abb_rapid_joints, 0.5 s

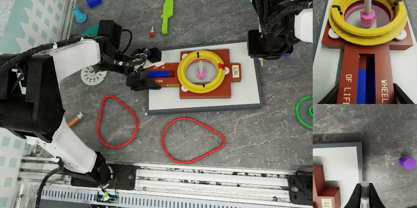R joints 25 108 77 -46 4 22, 368 -150 74, 24 2 -97, 3 -100 -2, 12. L joints -6 106 58 -35 45 81, 313 156 48, 2 -71 -70, -100 -2 -1, 72. Camera -1 3 712, 31 21 -93, 7 -98 -20
T_ROB_R: MoveAbsJ [24.7,107.8,77.4,-46.1,4.1,22.2], vmax, fine, tool0;
T_ROB_R: g_MoveTo 12.0;
T_ROB_L: MoveAbsJ [-6.0,106.0,58.0,-35.1,45.5,81.2], vmax, fine, tool0;
T_ROB_L: g_MoveTo 71.9;

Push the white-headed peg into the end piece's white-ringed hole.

T_ROB_R: MoveAbsJ [30.5,120.1,98.8,-56.9,6.4,28.6], vmax, fine, tool0;
T_ROB_R: g_MoveTo 0.0;
T_ROB_L: g_MoveTo 31.1;
